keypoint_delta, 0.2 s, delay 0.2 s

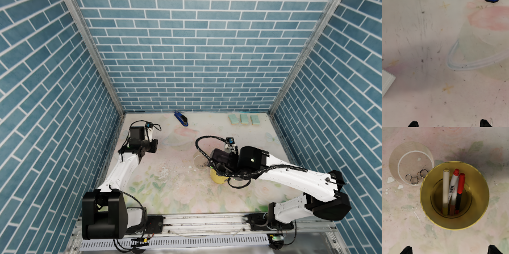R 161 626 305, 1 85 52, 100 -1 -1, 59. L -199 713 480, 13 71 69, 98 0 -19, 49. Camera 876, 1 77 64, 100 -1 0

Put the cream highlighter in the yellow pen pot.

done
